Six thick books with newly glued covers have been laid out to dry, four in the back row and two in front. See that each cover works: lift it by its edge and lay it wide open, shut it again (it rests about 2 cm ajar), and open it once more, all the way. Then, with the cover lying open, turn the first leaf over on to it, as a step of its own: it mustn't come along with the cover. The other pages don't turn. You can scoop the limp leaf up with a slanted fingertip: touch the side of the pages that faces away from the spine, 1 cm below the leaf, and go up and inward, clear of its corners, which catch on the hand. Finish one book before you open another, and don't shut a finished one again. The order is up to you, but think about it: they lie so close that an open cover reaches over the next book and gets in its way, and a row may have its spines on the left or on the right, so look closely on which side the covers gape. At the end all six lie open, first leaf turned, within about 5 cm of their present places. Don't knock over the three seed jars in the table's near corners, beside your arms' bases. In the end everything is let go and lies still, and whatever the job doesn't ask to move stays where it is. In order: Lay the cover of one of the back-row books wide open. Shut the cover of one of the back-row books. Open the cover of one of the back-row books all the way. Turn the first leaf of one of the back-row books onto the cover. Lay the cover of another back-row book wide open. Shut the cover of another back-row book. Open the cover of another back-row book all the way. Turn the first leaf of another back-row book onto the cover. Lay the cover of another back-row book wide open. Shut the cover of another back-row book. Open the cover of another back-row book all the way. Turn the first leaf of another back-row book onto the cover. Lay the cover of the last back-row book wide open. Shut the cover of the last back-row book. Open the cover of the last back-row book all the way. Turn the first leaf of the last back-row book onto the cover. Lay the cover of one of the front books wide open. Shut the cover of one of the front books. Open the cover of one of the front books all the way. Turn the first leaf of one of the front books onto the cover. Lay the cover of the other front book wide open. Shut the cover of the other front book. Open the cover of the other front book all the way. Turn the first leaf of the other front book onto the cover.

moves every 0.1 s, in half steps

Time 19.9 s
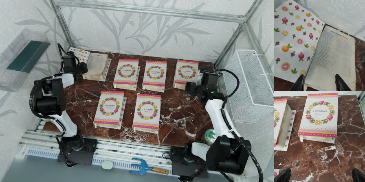C558 R587684373512571569599499484093 L416698425500558582595475518045

L555482523481508549500
L555496523477506549500
L555514523475506550500
L556518520473506550500
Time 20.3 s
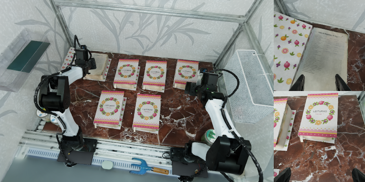C558 R587684373512571569599499484093 L428696431493563578599497511045

L552520522476508551500
L550516523476508551500
L549520523476508553500
L549522523475508556500
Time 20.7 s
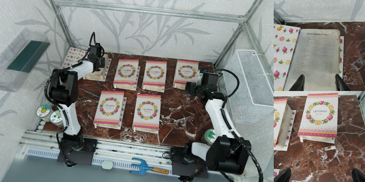C558 R587684373512571569599499484093 L439699437484567573598521502045

L545526521475510556500
L538530520475510558500
L528532513475510558500
L521534512475512560500
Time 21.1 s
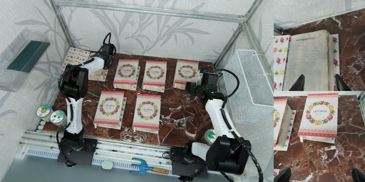C558 R587684373512571569599499484093 L448704442474569568589544491045

L504540500479506545500
L493538494486502531500
L486534489492498519500
L489524492497498512500
